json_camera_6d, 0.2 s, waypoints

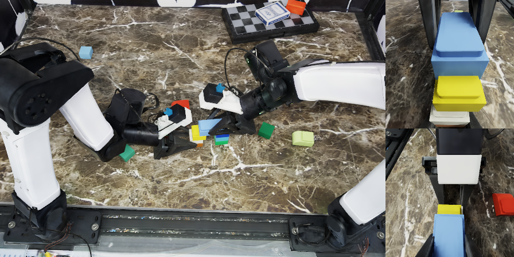R 47 -6 713, -76 41 51, -10 -85 52, 31. L -6 27 768, 91 12 39, 11 85 -51, 31. Camera 689, 0 -52 -86
{"right": {"position": [0.047, -0.006, 0.713], "rotation": [-0.646, -0.343, -0.682, -0.104, -0.845, 0.524], "gripper": 0.031}, "left": {"position": [-0.006, 0.027, 0.768], "rotation": [0.397, -0.507, -0.765, 0.109, 0.854, -0.509], "gripper": 0.031}}

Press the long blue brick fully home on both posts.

{"right": {"position": [0.042, -0.011, 0.717], "rotation": [-0.649, -0.338, -0.681, -0.107, -0.847, 0.522], "gripper": 0.000}, "left": {"position": [-0.006, 0.026, 0.768], "rotation": [0.396, -0.505, -0.767, 0.109, 0.855, -0.507], "gripper": 0.000}}
